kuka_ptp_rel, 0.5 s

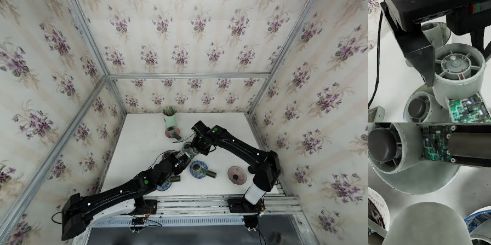R joints 42 100 89 -61 -4 67, 275 -29 173, 19 26 -95, -37 -88 -31, 59. L joints -61 50 30 0 -21 18, 207 58 222, 75 -58 -32, -66 -62 -42, 53. Camera -122 58 896, 65 -2 -76, -2 -100 1

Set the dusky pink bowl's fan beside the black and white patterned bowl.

R: PTP_REL {A1 0.71, A2 0.97, A3 1.08, A4 0.75, A5 0.85, A6 4.95}
R: GRIP(17.8)
L: GRIP(54.2)
